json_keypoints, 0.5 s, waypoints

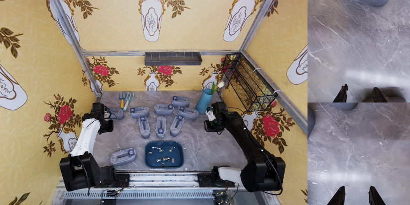R 266 -294 148, 30 0 -96, 3 -100 1, 34. L 267 351 146, 27 5 -96, 15 -99 -1, 35. Camera -135 48 886, 64 1 -76, 0 -100 -1
{"right": {"points": [230.4, -294.4, 263.1, 265.1, -267.1, 148.2, 266.9, -321.3, 148.7]}, "left": {"points": [234.1, 345.0, 261.6, 271.1, 323.4, 146.2, 262.7, 378.0, 146.5]}}

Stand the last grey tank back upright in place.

{"right": {"points": [230.9, -294.5, 262.8, 265.3, -266.2, 148.1, 267.4, -320.7, 148.2]}, "left": {"points": [232.3, 345.2, 262.9, 273.0, 324.1, 148.6, 263.7, 378.4, 148.6]}}
